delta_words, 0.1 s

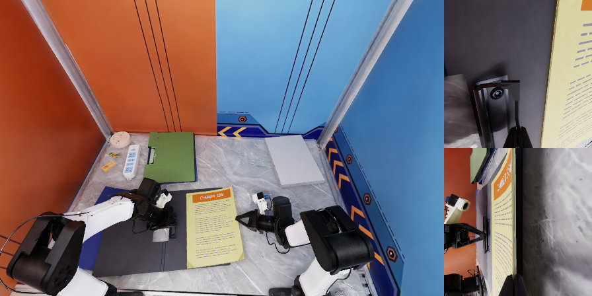R 76 801 323, -87 39 30, 43 90 5, 2. L -179 809 306, 52 85 4, 85 -52 8, 4. Camera 835, 1 76 65, 100 -1 0

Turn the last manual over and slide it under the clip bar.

R right 4 down 5 away 1 cw 1 tipright 1 close 2 L up 1 near 2 tipright 1 close 4
